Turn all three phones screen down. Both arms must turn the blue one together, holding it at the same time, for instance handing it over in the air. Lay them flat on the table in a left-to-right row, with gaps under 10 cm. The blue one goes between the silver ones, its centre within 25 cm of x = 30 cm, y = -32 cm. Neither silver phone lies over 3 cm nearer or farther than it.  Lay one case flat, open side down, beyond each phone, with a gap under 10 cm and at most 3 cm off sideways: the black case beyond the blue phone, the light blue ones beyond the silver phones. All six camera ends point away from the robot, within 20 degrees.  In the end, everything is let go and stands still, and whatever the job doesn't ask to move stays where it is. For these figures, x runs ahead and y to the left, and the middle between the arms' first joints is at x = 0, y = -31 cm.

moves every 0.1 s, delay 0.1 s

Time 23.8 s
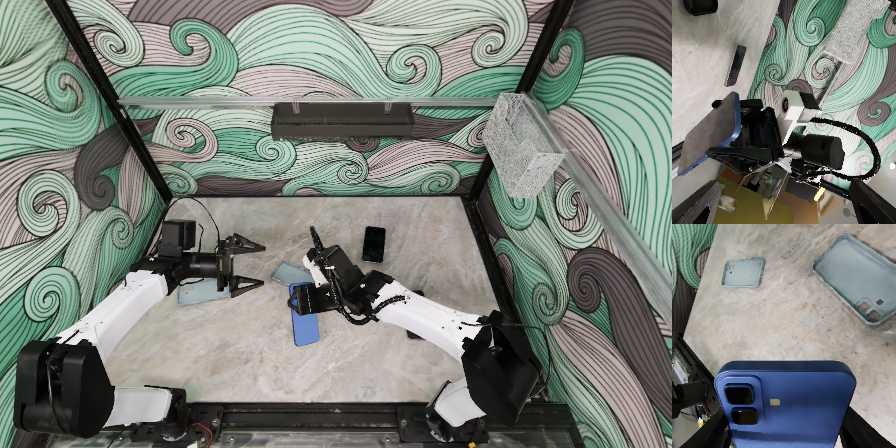C550 R478685343443580520580550532071 L458655352597518513515404524093

R512544485474520460490 L471500528578488520500
R514541485478518461490 L471499529577486522500
R516536485483516463490 L470497530575485524500
R517532486486514465490 L470494529573484525500
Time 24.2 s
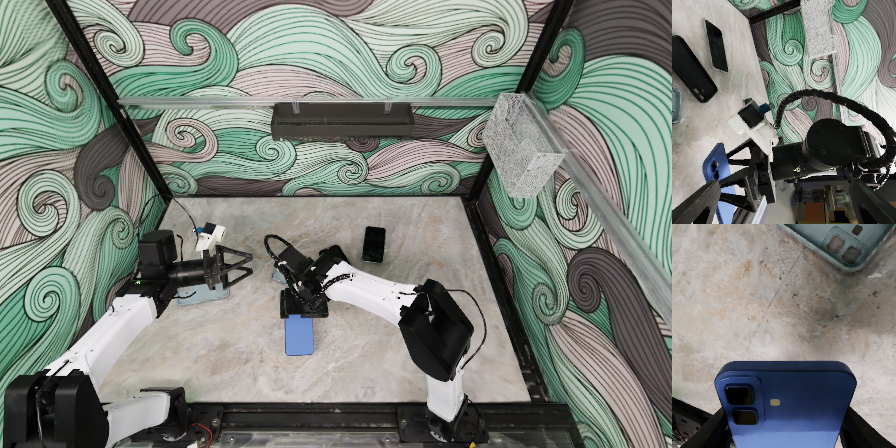C550 R475698341477597505597523510071 L451655354594515531526411463093

R519527486489511470490 L470492529570483525500
R519524487491509474490 L471491528567483525500
R521519489494507481490 L472490527561482525500
R520516490496505486490 L473488525557482524500
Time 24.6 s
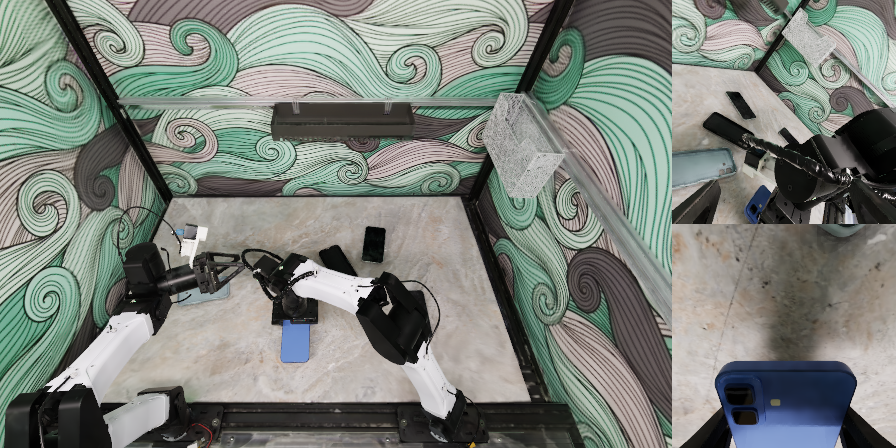C550 R474707339498600498600502502071 L445655357589508545542448426093

R518514492497503490490 L476488523550482522500
R516516492498502492490 L477489522545483519500
R516521492497502492490 L480490521536484516500
R516524492497502492490 L482491519529485513500
